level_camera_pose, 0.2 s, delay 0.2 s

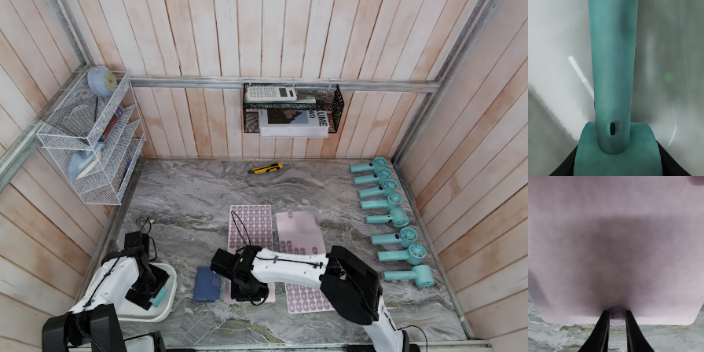R -20 882 266, 0 100 1, 100 0 3, 19. L -303 864 261, -1 100 1, 39 0 92, 53. Camera 896, 2 76 64, 100 -3 0
R495720316500600501600500503019 L424716315499600501539500592053

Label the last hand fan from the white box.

R496714317495600503600505501015 L424700316499600501539499592011
